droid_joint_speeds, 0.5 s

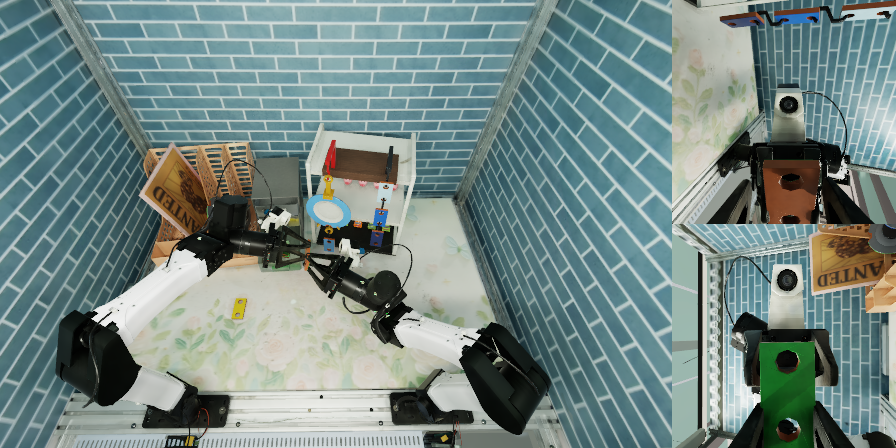R joints 40 75 29 60 -23 100, 257 -7 293, 44 87 22, 1 24 -97, 34. L joints -25 86 72 -19 61 -61, 286 9 294, 0 -96 -26, 1 -26 96, 51. Camera -128 -60 894, 64 -1 -77, -1 -100 1

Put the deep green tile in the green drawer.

[-0.05, 0.33, 0.81, -1.46, -0.29, -1.30, 0.70, 0.34, -0.22, 0.14, -0.77, -0.22, 1.19, 0.45]
